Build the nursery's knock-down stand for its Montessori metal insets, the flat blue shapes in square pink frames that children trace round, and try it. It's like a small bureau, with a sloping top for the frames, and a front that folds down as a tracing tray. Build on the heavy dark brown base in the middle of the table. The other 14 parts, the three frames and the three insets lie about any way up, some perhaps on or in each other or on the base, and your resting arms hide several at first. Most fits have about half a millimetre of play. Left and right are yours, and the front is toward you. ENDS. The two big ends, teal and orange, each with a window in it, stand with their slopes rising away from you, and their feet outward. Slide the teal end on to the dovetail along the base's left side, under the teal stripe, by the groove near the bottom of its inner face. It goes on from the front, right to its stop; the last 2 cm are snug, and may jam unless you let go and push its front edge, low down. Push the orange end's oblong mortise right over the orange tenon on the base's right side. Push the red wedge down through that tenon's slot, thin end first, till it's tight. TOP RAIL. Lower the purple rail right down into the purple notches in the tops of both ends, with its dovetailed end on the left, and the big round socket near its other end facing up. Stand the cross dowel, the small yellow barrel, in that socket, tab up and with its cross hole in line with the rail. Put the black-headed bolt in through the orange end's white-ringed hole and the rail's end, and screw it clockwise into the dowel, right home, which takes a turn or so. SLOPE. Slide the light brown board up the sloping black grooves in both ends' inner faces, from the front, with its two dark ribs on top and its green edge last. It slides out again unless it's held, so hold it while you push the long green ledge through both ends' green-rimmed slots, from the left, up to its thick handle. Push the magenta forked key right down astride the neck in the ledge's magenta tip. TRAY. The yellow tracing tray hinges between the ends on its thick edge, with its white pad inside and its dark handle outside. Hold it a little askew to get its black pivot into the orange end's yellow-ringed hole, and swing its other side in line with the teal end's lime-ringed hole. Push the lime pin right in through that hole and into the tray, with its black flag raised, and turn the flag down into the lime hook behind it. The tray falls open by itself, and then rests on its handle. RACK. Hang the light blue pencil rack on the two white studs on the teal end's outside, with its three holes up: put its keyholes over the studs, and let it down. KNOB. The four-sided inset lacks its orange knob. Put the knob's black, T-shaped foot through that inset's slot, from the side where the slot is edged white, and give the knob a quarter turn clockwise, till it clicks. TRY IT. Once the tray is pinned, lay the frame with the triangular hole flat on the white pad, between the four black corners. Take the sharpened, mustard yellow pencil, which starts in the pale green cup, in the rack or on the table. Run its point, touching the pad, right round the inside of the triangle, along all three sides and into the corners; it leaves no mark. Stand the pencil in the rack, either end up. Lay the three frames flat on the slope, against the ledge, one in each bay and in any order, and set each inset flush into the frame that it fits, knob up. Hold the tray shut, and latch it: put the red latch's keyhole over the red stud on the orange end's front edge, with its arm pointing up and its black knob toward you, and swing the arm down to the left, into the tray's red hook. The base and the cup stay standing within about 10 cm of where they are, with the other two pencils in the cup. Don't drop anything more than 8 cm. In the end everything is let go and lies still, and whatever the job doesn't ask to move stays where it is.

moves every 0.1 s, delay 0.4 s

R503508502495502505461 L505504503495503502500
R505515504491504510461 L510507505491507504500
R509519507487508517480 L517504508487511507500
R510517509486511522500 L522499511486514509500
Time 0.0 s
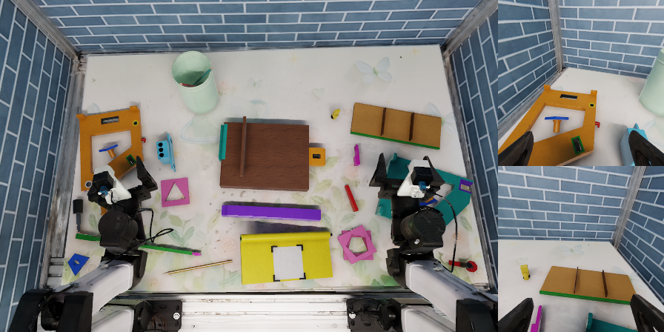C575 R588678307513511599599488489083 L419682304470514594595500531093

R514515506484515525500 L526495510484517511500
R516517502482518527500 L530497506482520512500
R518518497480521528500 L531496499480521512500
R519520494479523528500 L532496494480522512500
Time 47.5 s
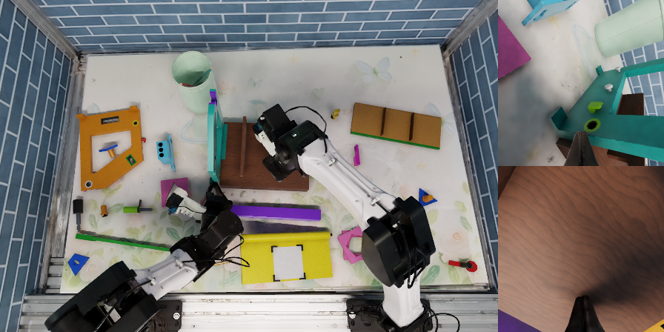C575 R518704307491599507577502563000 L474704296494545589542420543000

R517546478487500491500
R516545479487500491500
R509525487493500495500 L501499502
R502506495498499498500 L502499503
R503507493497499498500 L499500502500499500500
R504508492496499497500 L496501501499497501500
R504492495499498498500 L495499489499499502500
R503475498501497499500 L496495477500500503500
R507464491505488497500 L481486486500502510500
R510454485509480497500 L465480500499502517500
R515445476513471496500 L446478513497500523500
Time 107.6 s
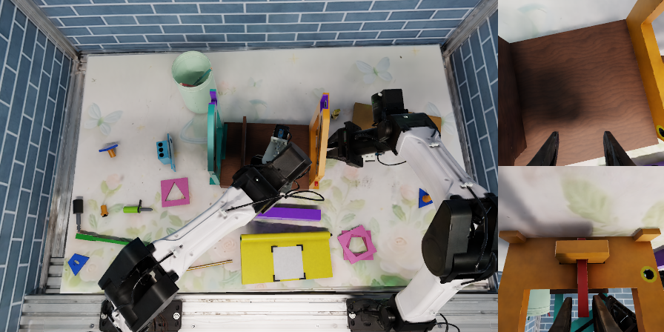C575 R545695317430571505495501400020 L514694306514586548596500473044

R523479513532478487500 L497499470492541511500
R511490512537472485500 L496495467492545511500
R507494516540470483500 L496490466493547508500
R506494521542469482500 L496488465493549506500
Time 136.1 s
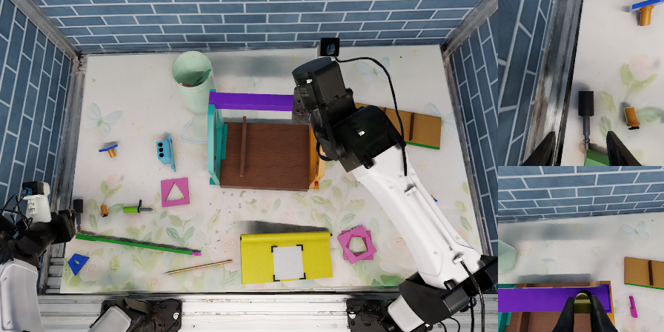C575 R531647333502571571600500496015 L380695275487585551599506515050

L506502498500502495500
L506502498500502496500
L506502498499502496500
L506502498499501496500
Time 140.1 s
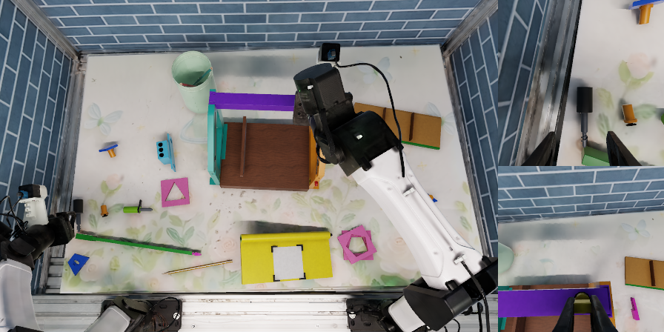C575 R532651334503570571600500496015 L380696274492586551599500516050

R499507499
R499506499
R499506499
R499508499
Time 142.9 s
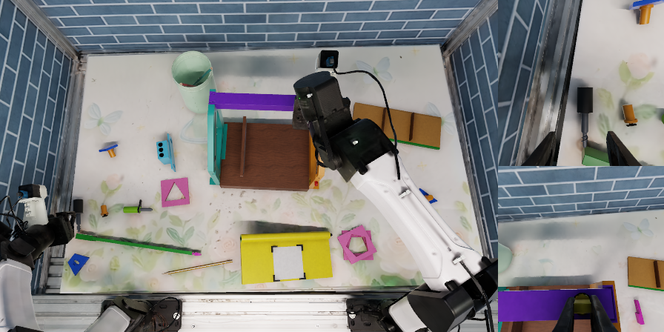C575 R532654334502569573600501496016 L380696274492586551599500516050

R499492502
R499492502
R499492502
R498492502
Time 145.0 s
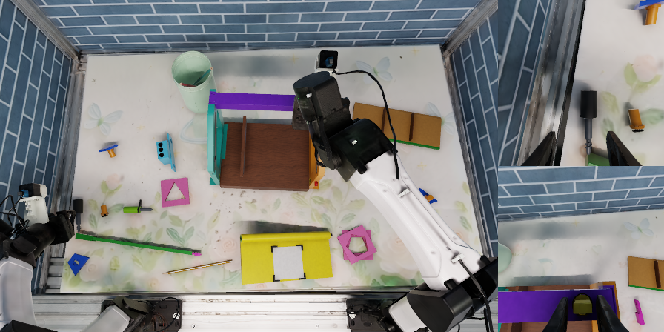C575 R532655334502569572600501496027 L379699275491586551599501517050

L502520507
L502520507
L503518506
L504515505500500499500
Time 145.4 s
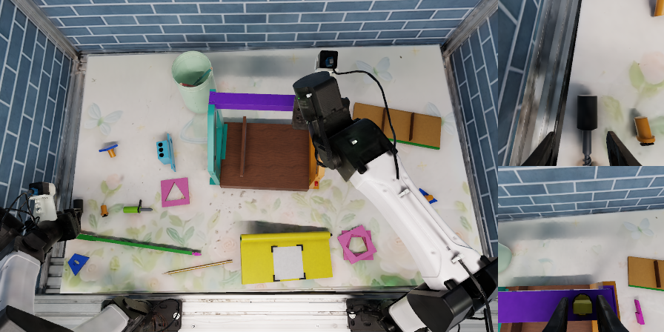C575 R532655334502569572600501496027 L379706277491586550599501516050

L504510503
L504508502
L505506500
L506505500
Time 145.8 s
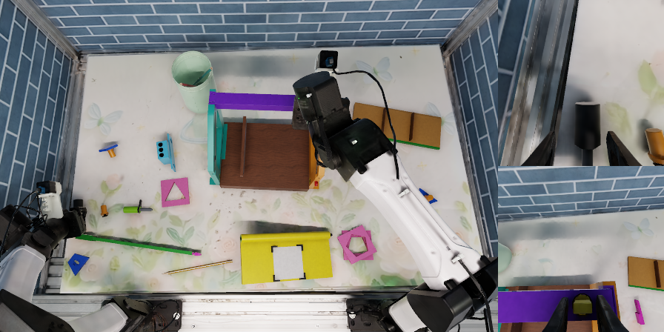C575 R532655334502569572600501496027 L379711279491586550599501516050

L507505499
L507505499
L506505498
L505504498
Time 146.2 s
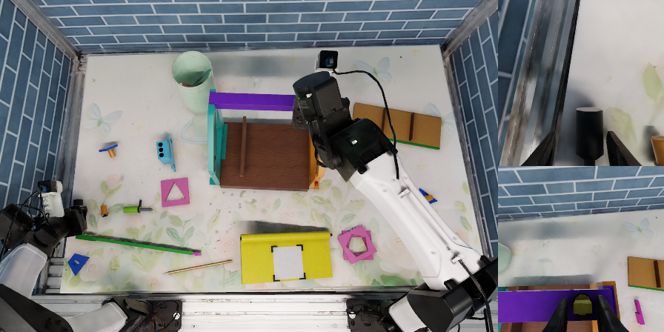C575 R532655334502569572600501496027 L379711279491586551599501516050

L503503499
L502501500
hold
hold
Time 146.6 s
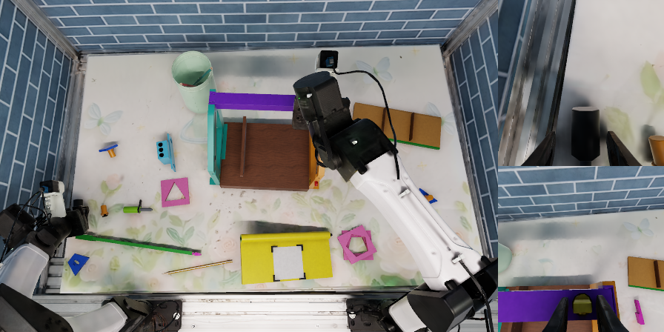C575 R532654334502569572600501496027 L380712279492586550599500516050

hold
L500500500499500500460
L500500500499500500460
L500500500499500500469
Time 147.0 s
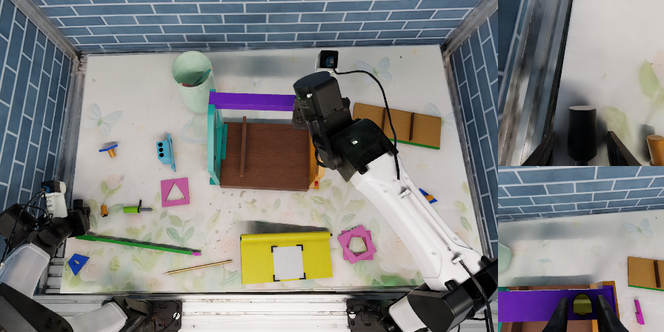C575 R532654334502569572600501496027 L380712279492586550599500516050

L500500500500500500477
L500500500500500500477
L500500500500500500477
hold
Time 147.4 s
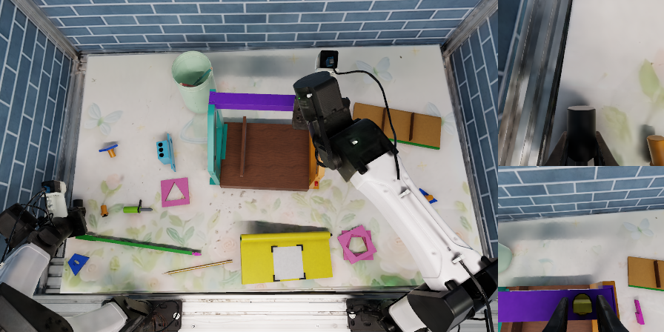C575 R532654334502569572600501496027 L380713279492586550599500516024

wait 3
R499491489499500500523 L501485502500502500490
R499482478499501501523 L501471504501504500490
R500467467497495503512 L515457510504512502490
R499454461497489507500 L528446517509521505490
R503446458497484511500 L548452516511529505490
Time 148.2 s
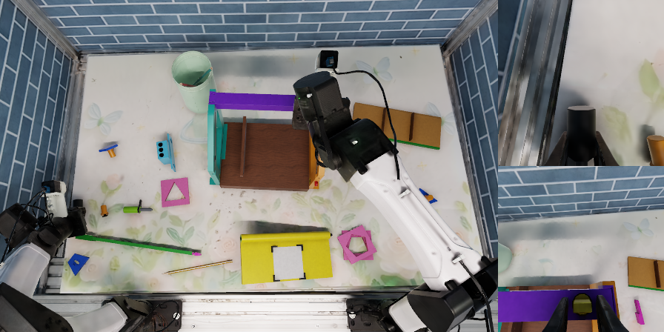C575 R533654333502569572600501496037 L380713279492586550599500516024

R505444457497480514500 L560462512510533503490
R499454455497477516500 L563467510511534504490
R491464454496475518500 L564469508511535505490
R472479450495473517500 L563467508513536505490
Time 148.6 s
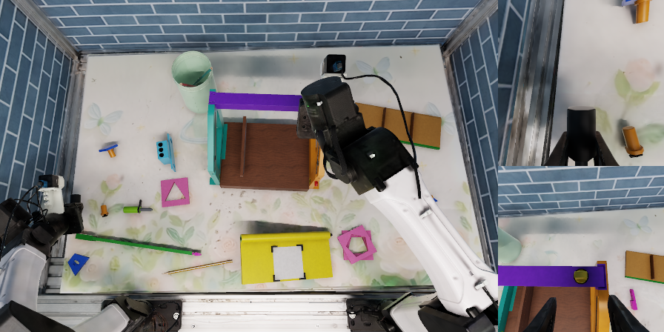C575 R532642323493570571600507504049 L386700283495584555600504502024

R459490447495472516500 L563464509515536506490
R460493446496474513500 L563463510516537506490
R464487446499476511500 L563461511518537506490
R474480455502481509500 L562460511519537506490
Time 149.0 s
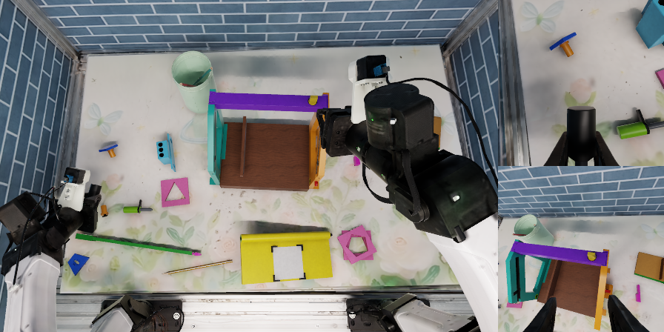C575 R534624309466564569594524524049 L405690287510578562594512469024

R481479462503485508500 L561456513520537506490
R484489476502489505500 L561450514522537505490
R485499487500492503500 L562448513523536504490
R485507498499495501500 L562449510523536503490
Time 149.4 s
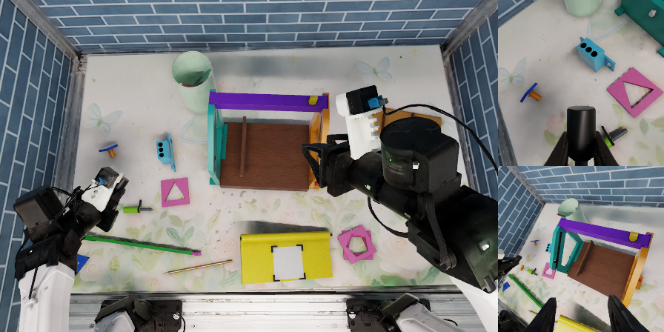C575 R525620291444560558583535544049 L424682290529571565577523440024

R486509504499497501500 L563450508524536503490
R487508507 L563448507525535502490
R488507508 L563447505525535501490
R489505507 L563446503525535499490
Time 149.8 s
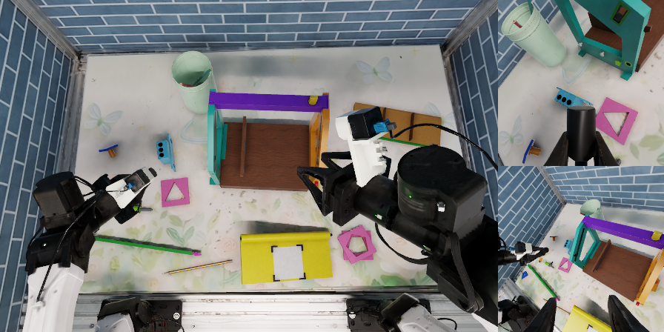C575 R522617284437556554577537551049 L445670294551561560546540421024

R490504506 L562445502526535498490
R491504505 L561445501526535497490
R492504505 L561445499527535497490
R492505505 L561445500527535495490
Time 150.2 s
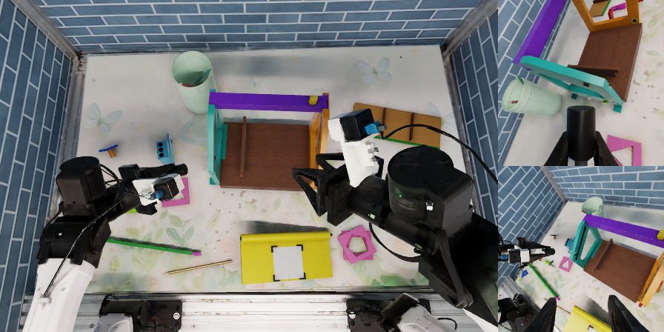C575 R521618285437555554577537552049 L465658295570552549516556419024

R493505505 L561446499527535494490
R495503503 L557451499526533493490
R498501501 L554455498525531493490
L545462496522526493490
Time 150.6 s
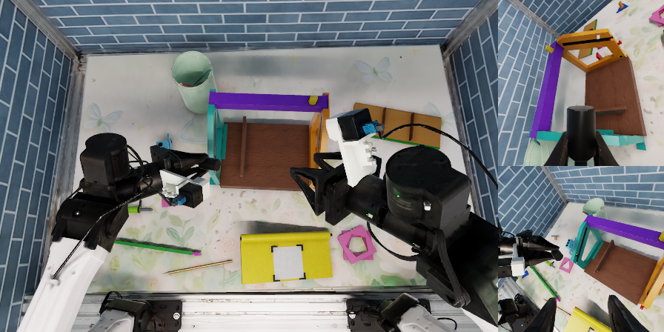C575 R520618285436555554577537552049 L482647297583543535494570429024

L537467494519522493490
L527473493515517493490
L520477494512514494490
L515480495510511494490
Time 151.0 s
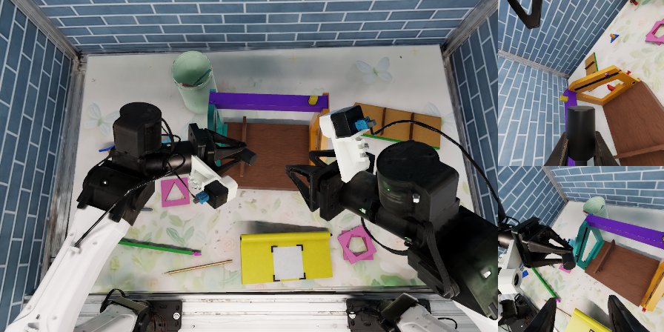C575 R518619286436555553576538552049 L502636298593534515477584450024

L512481495509510495490
L510483495507508495490
L508484495507507496490
L505486495505506496490
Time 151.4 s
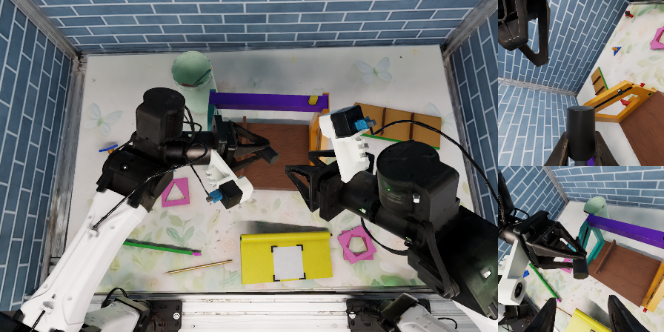C575 R518619286436555553576538552049 L508633298595531508475588459024

L503487496505505496490
L502487496504504497490
L502487496504504497490
L502487496504504497490
